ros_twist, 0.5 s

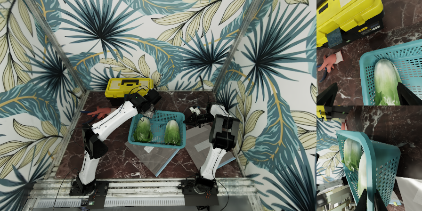R 355 -256 111, 9 86 -51, -7 -50 -86, 13. L 390 21 218, 58 16 -80, -26 -89 -37, 93. Camera -109 -63 883, 62 -2 -79, -1 -100 1

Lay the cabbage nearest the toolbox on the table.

right_twist: {linear: {x: 0.000, y: 0.000, z: 0.000}, angular: {x: 0.00, y: 0.00, z: 0.00}}
right_gripper: {position: 0.006}
left_twist: {linear: {x: -0.038, y: -0.042, z: -0.035}, angular: {x: -0.23, y: 0.21, z: 0.27}}
left_gripper: {position: 0.094}
